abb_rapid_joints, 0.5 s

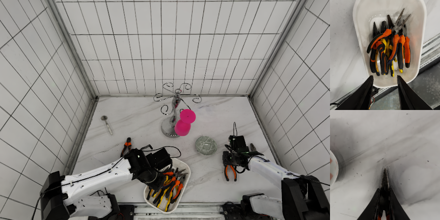R joints 8 72 28 -22 4 14, 254 -281 18, 42 -2 -91, -10 -99 -3, 17. L joints -62 70 55 -65 4 -29, 99 98 124, 3 -20 -98, -56 -81 15, 47. Camera -132 57 884, 65 0 -76, -1 -100 -1
T_ROB_R: MoveAbsJ [8.0,71.6,27.5,-21.8,4.4,13.8], vmax, fine, tool0;
T_ROB_R: g_MoveTo 17.0;
T_ROB_L: MoveAbsJ [-61.8,69.9,55.4,-64.7,3.6,-28.9], vmax, fine, tool0;
T_ROB_L: g_MoveTo 46.7;

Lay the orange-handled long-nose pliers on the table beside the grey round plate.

T_ROB_R: MoveAbsJ [7.8,71.8,26.2,-17.1,4.0,13.3], vmax, fine, tool0;
T_ROB_R: g_MoveTo 0.0;
T_ROB_L: MoveAbsJ [-63.1,71.6,57.4,-64.3,2.1,-30.5], vmax, fine, tool0;
T_ROB_L: g_MoveTo 48.0;
